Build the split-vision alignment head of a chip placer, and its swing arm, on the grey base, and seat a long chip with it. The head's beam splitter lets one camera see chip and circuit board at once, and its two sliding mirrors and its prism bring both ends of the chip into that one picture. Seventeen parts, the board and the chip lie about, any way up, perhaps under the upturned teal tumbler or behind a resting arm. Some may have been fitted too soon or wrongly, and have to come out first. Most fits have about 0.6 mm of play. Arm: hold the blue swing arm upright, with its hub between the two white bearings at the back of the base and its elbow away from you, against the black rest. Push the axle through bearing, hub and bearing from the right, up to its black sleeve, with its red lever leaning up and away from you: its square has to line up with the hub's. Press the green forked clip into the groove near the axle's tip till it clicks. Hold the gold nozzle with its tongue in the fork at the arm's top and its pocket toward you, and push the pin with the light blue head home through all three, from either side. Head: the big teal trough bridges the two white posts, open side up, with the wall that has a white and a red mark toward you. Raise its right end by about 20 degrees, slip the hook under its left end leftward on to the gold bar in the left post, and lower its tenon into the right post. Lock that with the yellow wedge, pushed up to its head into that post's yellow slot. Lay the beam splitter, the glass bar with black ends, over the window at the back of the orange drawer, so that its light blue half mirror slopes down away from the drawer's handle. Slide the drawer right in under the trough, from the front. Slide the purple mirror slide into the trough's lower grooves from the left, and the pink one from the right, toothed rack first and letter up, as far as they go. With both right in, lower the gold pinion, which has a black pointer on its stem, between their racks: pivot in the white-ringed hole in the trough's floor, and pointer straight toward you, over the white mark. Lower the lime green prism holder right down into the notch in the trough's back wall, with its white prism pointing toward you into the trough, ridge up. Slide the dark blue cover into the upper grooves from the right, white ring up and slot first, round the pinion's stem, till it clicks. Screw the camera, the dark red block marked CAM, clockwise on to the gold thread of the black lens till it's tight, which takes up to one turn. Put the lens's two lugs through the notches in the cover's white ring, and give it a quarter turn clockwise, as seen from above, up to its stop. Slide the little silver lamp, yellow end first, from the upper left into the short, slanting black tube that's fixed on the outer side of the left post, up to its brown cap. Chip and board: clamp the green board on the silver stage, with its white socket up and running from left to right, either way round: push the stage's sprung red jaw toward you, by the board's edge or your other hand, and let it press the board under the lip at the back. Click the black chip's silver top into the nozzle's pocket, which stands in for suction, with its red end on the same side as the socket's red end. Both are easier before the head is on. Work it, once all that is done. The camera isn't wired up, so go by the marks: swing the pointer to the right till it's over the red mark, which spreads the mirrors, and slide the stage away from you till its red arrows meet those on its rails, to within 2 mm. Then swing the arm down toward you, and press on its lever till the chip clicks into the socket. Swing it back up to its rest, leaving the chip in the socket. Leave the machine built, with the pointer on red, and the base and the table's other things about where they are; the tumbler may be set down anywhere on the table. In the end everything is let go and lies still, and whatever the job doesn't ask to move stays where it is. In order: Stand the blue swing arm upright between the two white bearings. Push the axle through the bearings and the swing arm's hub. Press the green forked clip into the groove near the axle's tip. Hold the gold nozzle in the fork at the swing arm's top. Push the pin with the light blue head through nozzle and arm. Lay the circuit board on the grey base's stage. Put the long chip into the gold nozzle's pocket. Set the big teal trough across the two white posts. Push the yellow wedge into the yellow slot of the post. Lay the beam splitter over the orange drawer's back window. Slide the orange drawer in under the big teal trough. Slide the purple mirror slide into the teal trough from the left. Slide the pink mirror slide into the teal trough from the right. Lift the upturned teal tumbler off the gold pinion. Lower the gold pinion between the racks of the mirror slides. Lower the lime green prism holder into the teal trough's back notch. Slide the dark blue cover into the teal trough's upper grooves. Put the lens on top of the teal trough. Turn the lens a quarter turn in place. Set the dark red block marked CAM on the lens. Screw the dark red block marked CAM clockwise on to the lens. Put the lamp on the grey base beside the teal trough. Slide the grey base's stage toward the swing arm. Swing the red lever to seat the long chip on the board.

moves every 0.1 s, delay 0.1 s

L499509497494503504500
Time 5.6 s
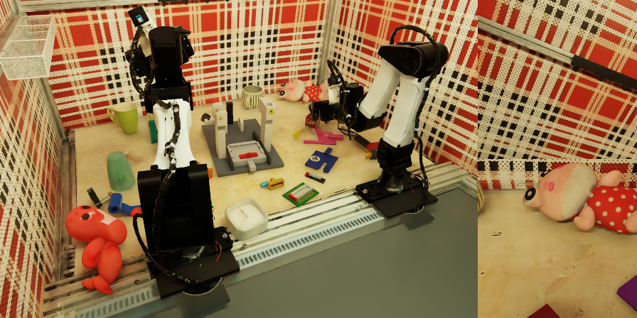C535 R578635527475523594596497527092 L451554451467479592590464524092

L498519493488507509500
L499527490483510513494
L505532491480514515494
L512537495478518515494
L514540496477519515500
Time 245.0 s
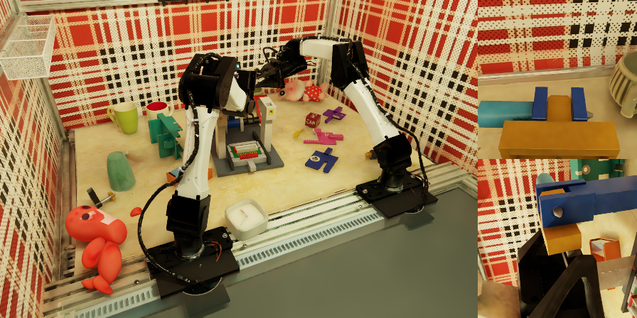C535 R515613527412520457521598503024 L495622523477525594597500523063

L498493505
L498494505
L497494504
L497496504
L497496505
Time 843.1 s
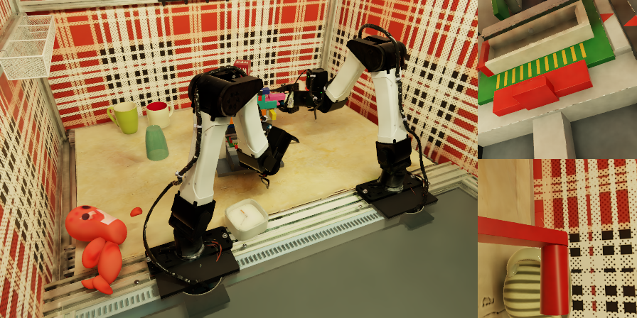C535 R532633539420521556493404526046 L508655473472544585591539510028

L500499502
hold
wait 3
L500499500501499499495
L500499500501499499495
L500499500501500499494
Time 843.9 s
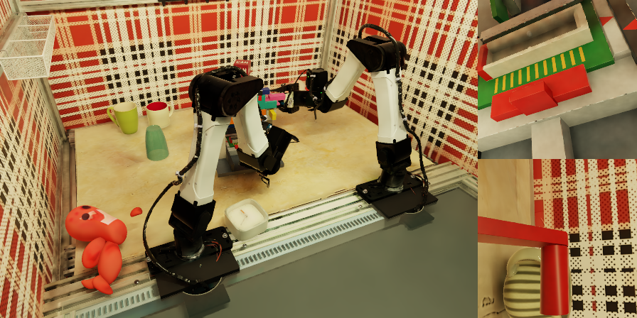C535 R532633539420521556493404526046 L508655473472544585591540509024

L500498500501500499494
L500498500501500499494
L500498500501500499495
L500498500501500499507
hold
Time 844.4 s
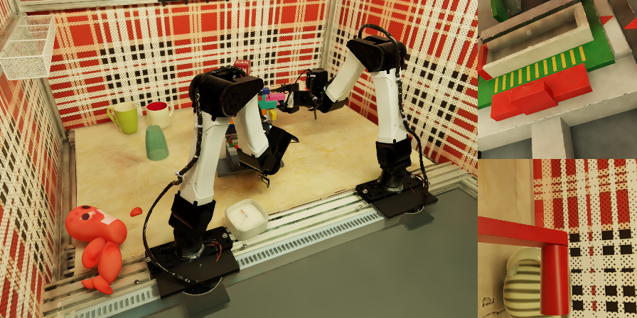C535 R532633539420521556493404526046 L508655473472544585591540510023

hold
hold
hold
hold
hold
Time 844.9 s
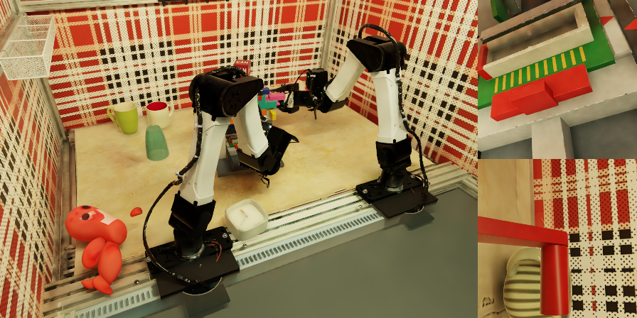C535 R532633539420521556493404526046 L508655473472544585591539510023

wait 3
R495501503 L502499498
R491502506 L503499497
R486503509499500501500 L503499495
R484505510 L502499493
R485506510 L502499492
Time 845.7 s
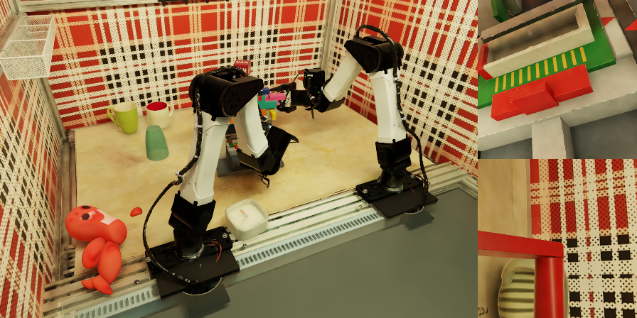C535 R529633541419520555494404525046 L508655473472544585592538510023

R487506510 L502499491
R491505508 L502499491
R493505507 L502499491
R494505507 L502499491
R493505507 L502499491
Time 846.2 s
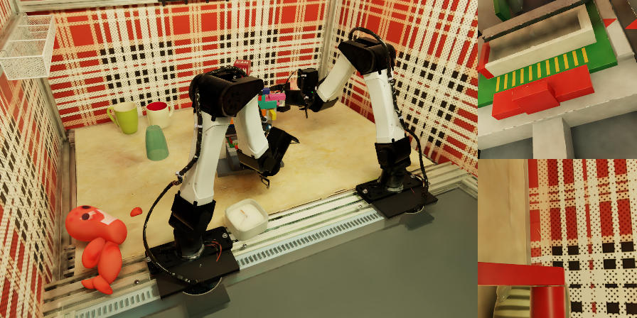C535 R524634544419520554494404526046 L508655472472544586592537511023

R493505506 L502499492
R493505506 L502499492
R493505506 L502499492
R495505505 L502499492499501503500
R498504503 L501499494499501503500
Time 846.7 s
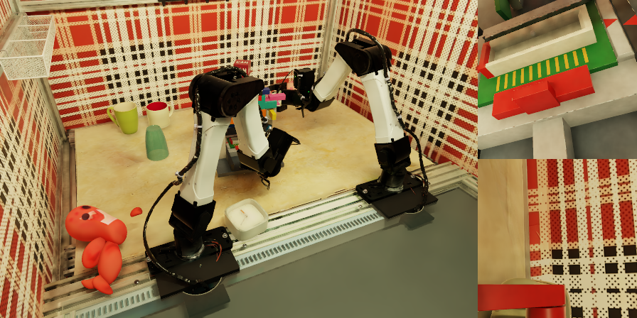C535 R522634546419520554494404526046 L508655471472544585592537511023

R499504502 L501499497
R500504502 L500499498
R500503502 L500499498
R500503502 L500499498
R500503502
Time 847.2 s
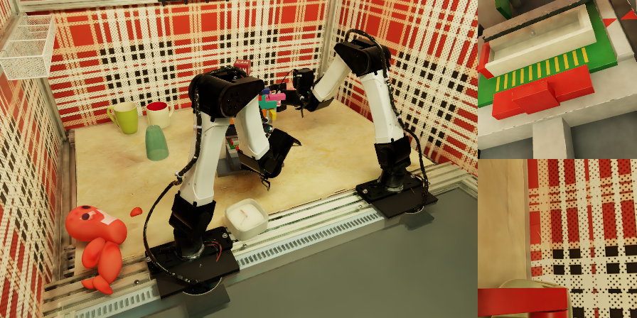C535 R522635546419520555494404527046 L509655470472544585592537511023

R500502501
hold
hold
hold
hold
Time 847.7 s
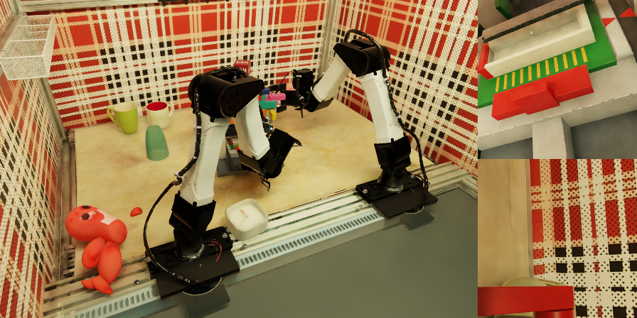C535 R522636546419521555494404527046 L509655470472544585592538511023

R499499500500499500494
R499499500500499500494
R499499500500499500488
R500500500500500500488
R501501500500500500488
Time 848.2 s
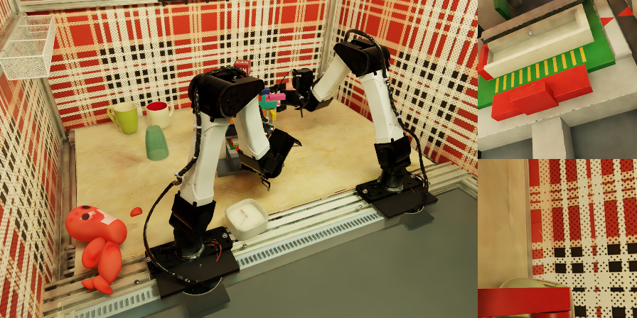C535 R522635547419521555494404527031 L509655470472544585592539510023

R501501500500500500488
R500500500501500500488
R501501500500500500488
R501500500501500500490
R500499500501500500494
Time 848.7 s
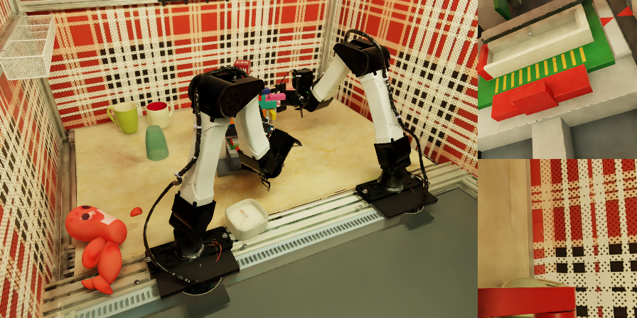C535 R522636547419521555494404527018 L509655470472544585592539510023

R500499500501500500494
R500499500501500500494
R500499500501500500504
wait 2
R500498498497500500500
R500497496494499499500
R501495493489499498500
R502493490485499496500
R503490486480499495500
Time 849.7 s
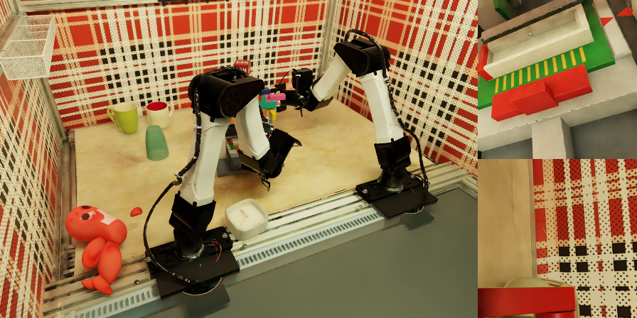C535 R522636546420525555493406532018 L509655470472544585592539510023

R503489483478498495500
R504489481476498494500
R504489478475498494500
R505490476473498494500
R506490474473498494500
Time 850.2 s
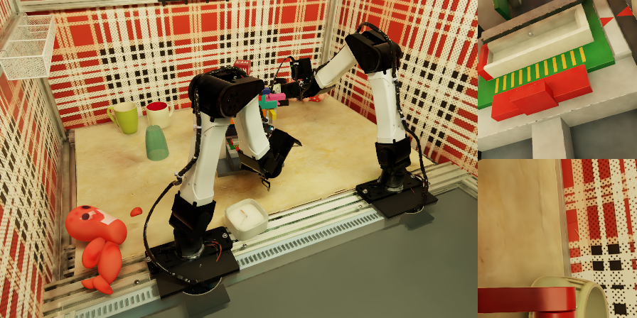C535 R523633542422542546487417554018 L509655470472544585592539510023

R506491472472499494500
R507492470472499494500
R509493469471499494500
R511495469470499494500
R511497467470499494500
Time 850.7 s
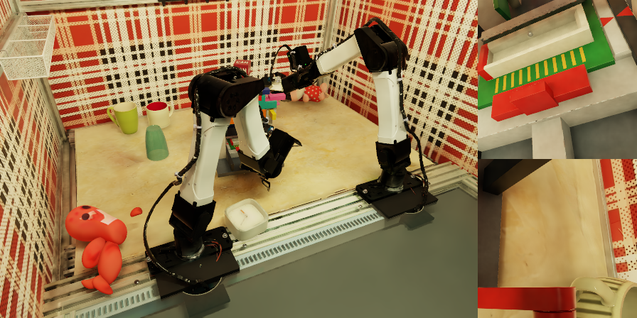C535 R524631537426559533482435574018 L509655470472544585592539510023

R511497466469499494500
R511499464469499493500
R511500464469499493500
R509503467470500494500
R508504470471500494500
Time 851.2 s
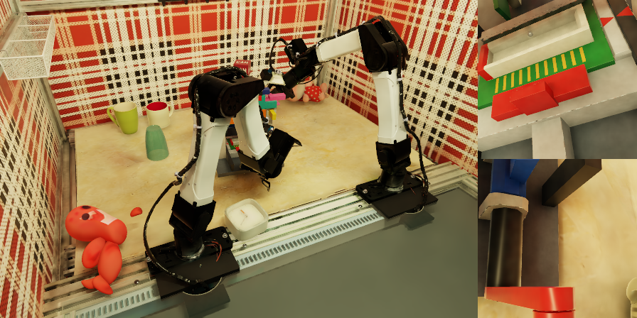C535 R526630529430570515477458588018 L509655470472544585592539510023

R508506471472500495500
R508507470472500495500
R508508470472500495500
R507507472474500495500
R507506476479500496500
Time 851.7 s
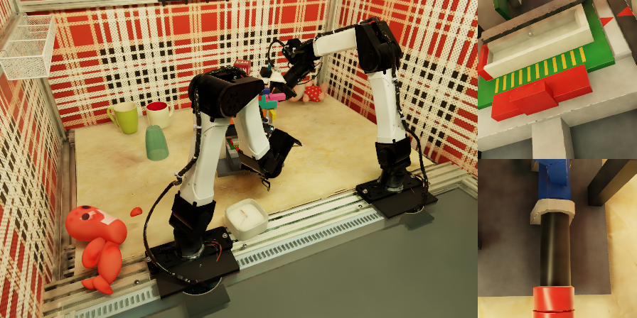C535 R527631524434575498476482595018 L509655470472544585592539510023

R506507477480500496500
R506507478481500496500
R505505483483501497500
R505506484484501497500
R504506484484501497500
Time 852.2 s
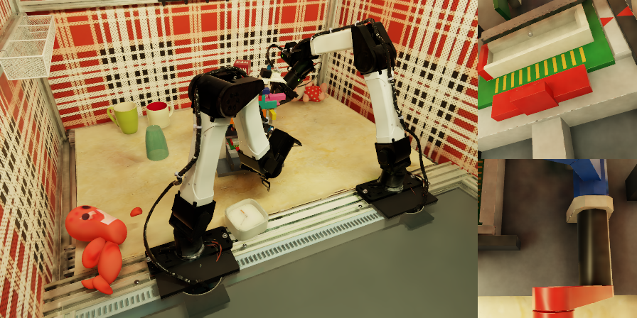C535 R529633518437576484475500597018 L509655470472544585592539510023

R502504487487501498500
R502502491490501499500
R501501494493501500500
R500499496495501500500
R500499497496501500500
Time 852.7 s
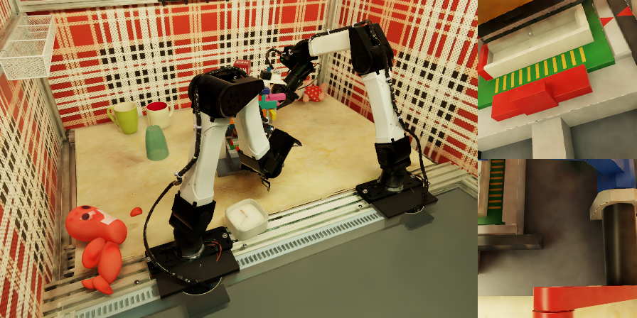C535 R529635516439576478475508597018 L509655470472544585592539510023

R500499497496501500500
R500499497496501500500
R500498498497501500500
R500498498
R499498499
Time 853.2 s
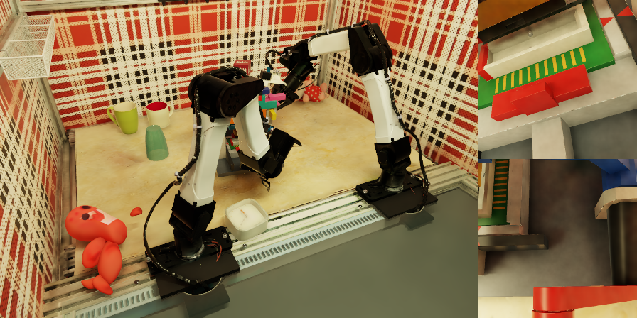C535 R530635515439576476476511596018 L509655470472544585592539510023

R499498499
R500498500
R500498500
R499498500
R499498500
R499498500
R500498500
R500499499498500501500
R500500497496500500500
R501501496495500500500
R501501495494500500500
R501502495494499500500
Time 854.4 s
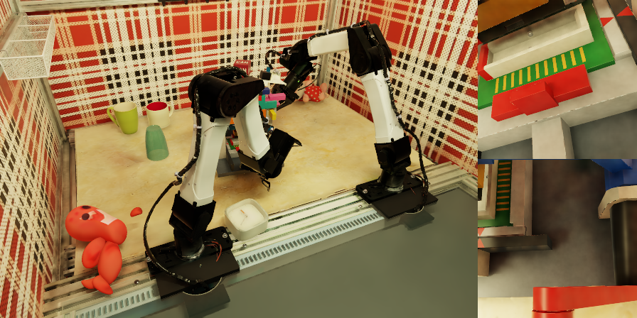C535 R530635515440576475477514596018 L509655470472544585592539510023

R501502496494499500500
R500501497496499500500
R500501497
R500500498
R500500498
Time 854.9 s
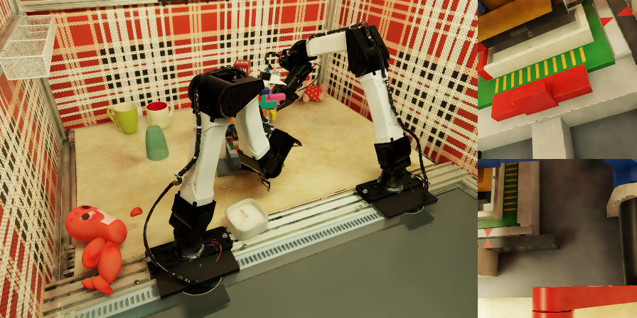C535 R530635514440575471477518596018 L509655470472544585592539510023

hold
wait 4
L499500501
L498500502
R500499499 L498500502
R500500499499500500500
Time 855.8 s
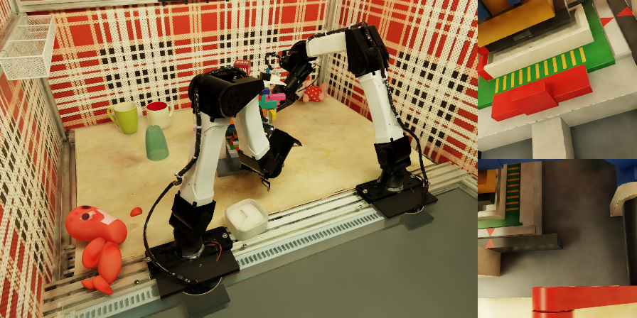C535 R530636514441575470477519595018 L509655470472544585592539510023

R500500498
R500501498498500500500
R500501497497500500500
R500501497496500499500
R500501496496500499500
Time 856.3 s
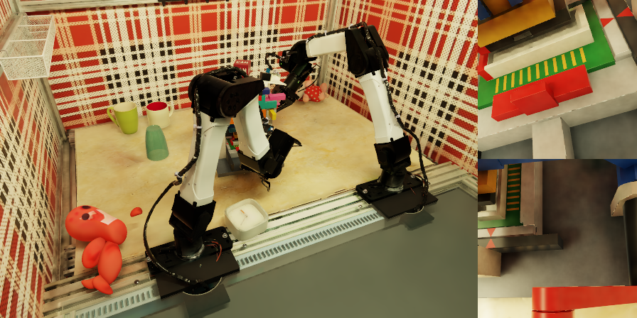C535 R530636514441574469477520595018 L509655470472544586592539510023

R500502496496500499500
R501502495496500499500
R500502496496500499500
R500502496496500499500
R500502496495500499500
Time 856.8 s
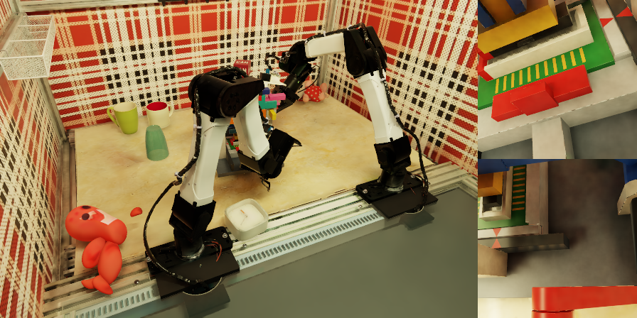C535 R530636513441574467477524594018 L509655470472544586592539510023

R500502496496500499500
R500502496497500499500
R500502496
R500502496
R500502496
R500502497
R501502497
R501502497
R501502498
R501502498
R501502498
R501502498
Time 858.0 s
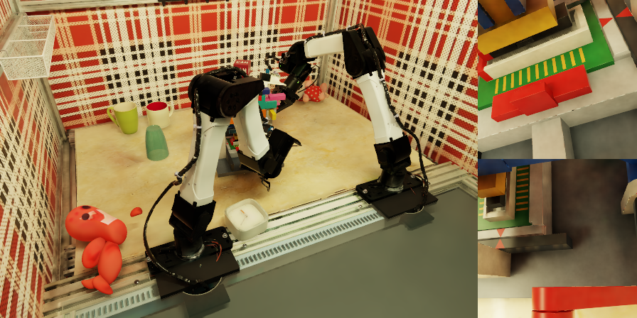C535 R530636513441573465477527594018 L509655470473544586592539509023

R501502498
R501502498
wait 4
R500501499499500499500
R499502497
R499503496498499499500
R499504495497499498500
R499505494497498498500
R498505494497498498500
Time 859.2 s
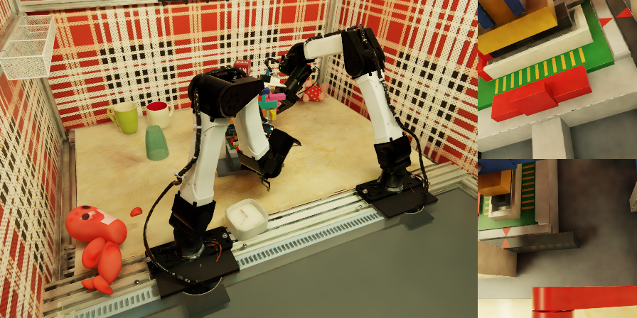C535 R530637511442572462477530593018 L509655470473544586592539509023

R498505495498498498500
R497506494497498497500
R497507493497498497500
R497508492497497497500
R497508492497497497500
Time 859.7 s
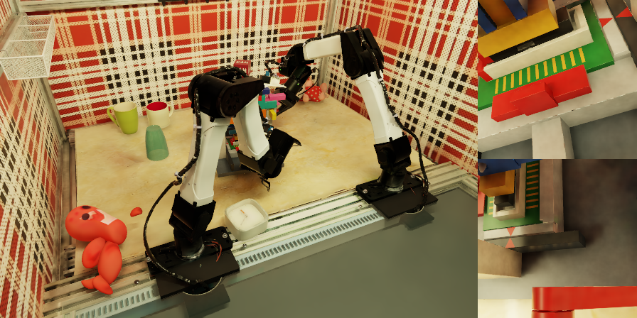C535 R531638511442571461478532592018 L509655470473544586592539509023

R497508492497497497500
R497508492498497497500
R497508492498497497500
R497508492498497497500
R497508493499497497500
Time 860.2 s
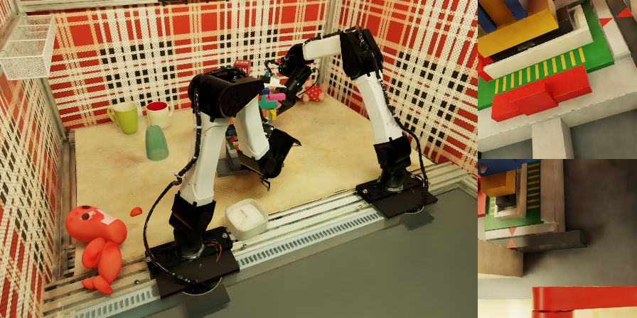C535 R531638511442571460478534591018 L509655470473544586592539509023

R497508493499497498500
R497508493499497498500
R497508493499497498500
R497508493499497498500
R497508493499498498500
R497508493499498498500
R497508493499497498500
R497508493499497498500
R497508493499497498500
R497509492498497497500
R497510491497497497500
R497511490496497496500
R497512489496497496500
R497513489495497496500
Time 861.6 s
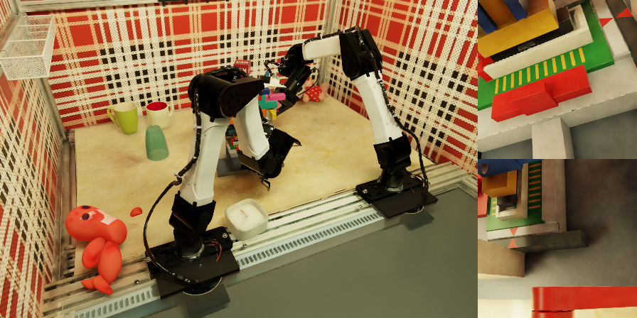C535 R531638511443571459478535591018 L509655470473544586592539509023

R497514488495497496500
R497514488495497496500
R497514488496497496500
R497514488496497496500
R497514488496497496500
R497514488496497496500
R497514488496497496500
R497514488496497496500
R497514488496497496500
R497514488497496496500
R497514488497497496500
R497514488497496496500
R497514488497496496500
R497514488497497496500
R497514488497497496500
R497514488497497496500
R497516487496496495500
R496519485495496495500
R496521483495495494500
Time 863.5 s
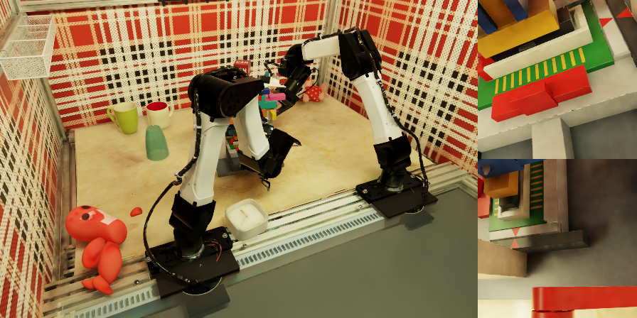C535 R531638511443570458478537590018 L509655470473544586592539509023

R495524481495495494500
R495524481495495494500
R495524481495495494500
R497517487496496495500
R499511493498498497500
R499511493498498497500
R499511492498497497500
R499511492498497497500
R499511492498497497500
R499511492498498497500
R499511492498498497500
R499511492498498497500
R499511492498497497500
R499511492498497497500
R499511492498497497500
R499511492498498497500
R499511492498498497500
R499511492498497497500
R497517487496496495490
R496522482494495494490
R496527479493494492490
R497531476493494491490
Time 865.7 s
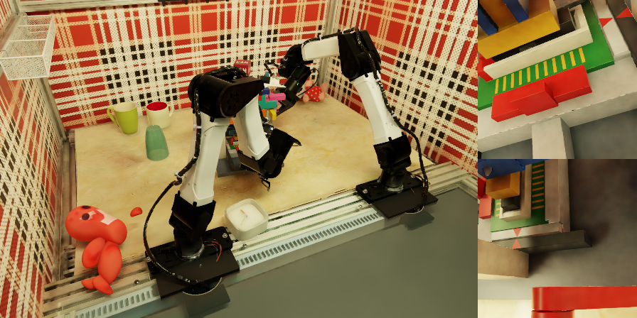C535 R531638510443569456478538590017 L509655470473544586592539509023

R497531477493494491490
R497531477494494491490
R497531477494494491490
R497530477494494491490
R498520485496496494490
R500510493499498497490
R500510493499498497490
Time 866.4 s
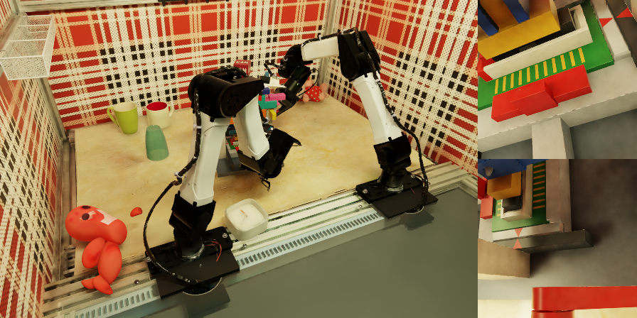C535 R531638510443569456478539589017 L509655470473544586592539509023

R499510493499498497490
R499510493499497497490
R499510493499498497490
R499510493499498497490
R499510493499498497490
R499510493499498497490
R499510493499497497490
R499510493499498497490
R499510493499498497490
R499510493499498497490
R499510493499497497490
R499509493499498497490
R500505497500499498490
R502501500500499499490
R500499502504499500490
R498496503508499501490
R498494505512499502490
R497493508515499503490
R496491511518499503490
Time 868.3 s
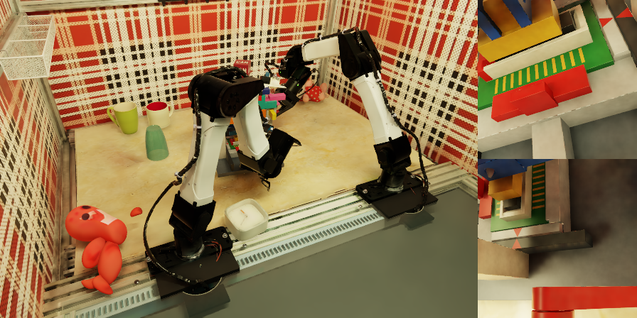C535 R531638510442570458478536591017 L509655470473544586592539509023

R496488513519499503490
R495487516521499504490
R494485518523499504490
R494483520525500505490
R493482522526500505490
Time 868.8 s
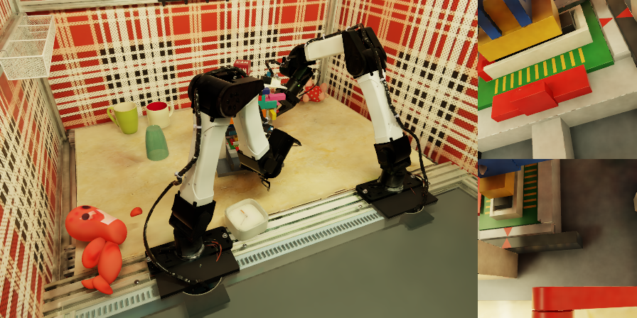C535 R531638511440572465477526594017 L509655470473544586592539509023

R493481524526500505490
R493480525525500505490
R493482522521500504490
R494485520519500503490
R494485518517500503490
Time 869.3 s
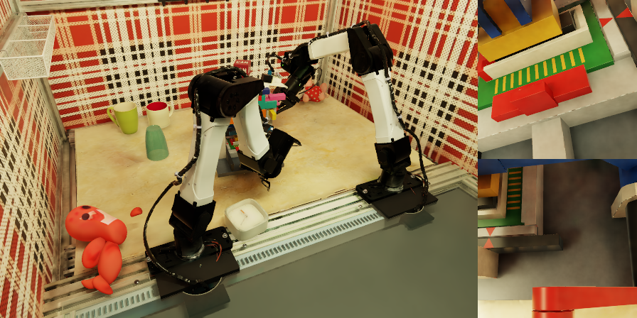C535 R530637513438574473476515596017 L509655470473544586592539509023

R494486518516500503490
R494486518516500503490
R494485518516500503490
R494486518515500503490
R495488517512501503490
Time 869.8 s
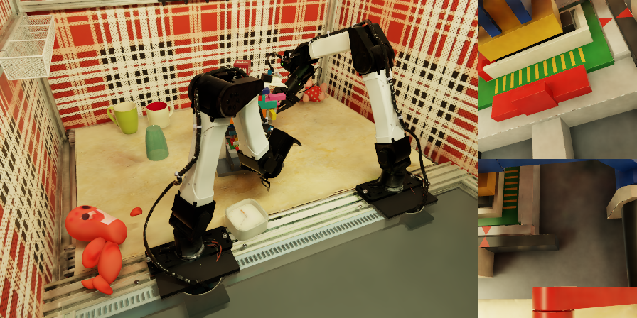C535 R530636513439575475476512596017 L509655470473544586592539509023

R495488516511501503490
R496493511507501502490
R499498503
hold
hold
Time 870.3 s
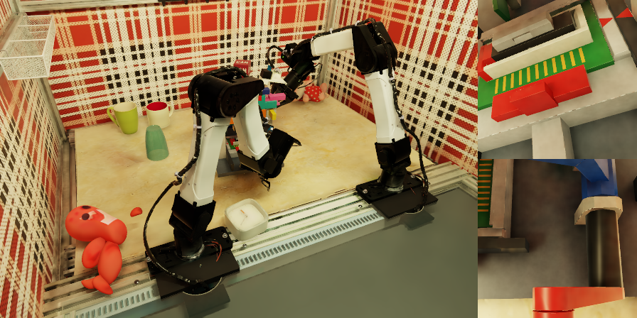C535 R529633518436576485476499597018 L509655470473544586592539509023

hold
R499499504504500501490
R497496509510500503490
R496495514517500505490
R495494517521500506490
R495495518523500506490
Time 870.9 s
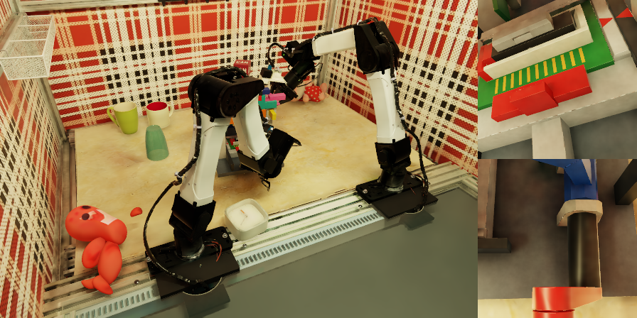C535 R528632521434575495476486596018 L509655470473544586592539509023

R494495521524500507490
R493496523525500507490
R493496524526500507490
R493498524526500507490
R493499523526500507490
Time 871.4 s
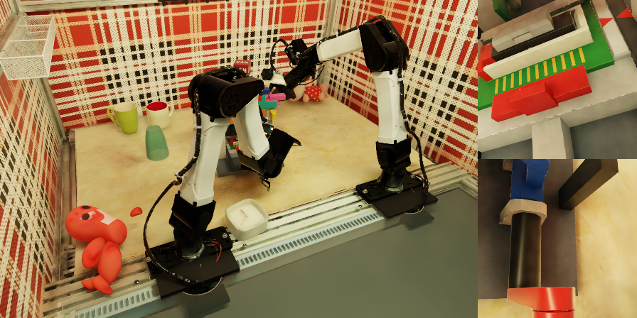C535 R526631529428568516479456587017 L509655470473544586592539509023

R493500522526500507490
R493501522526500507490
R493502521526500507490
R494503520526500507490
R494504520526500507490
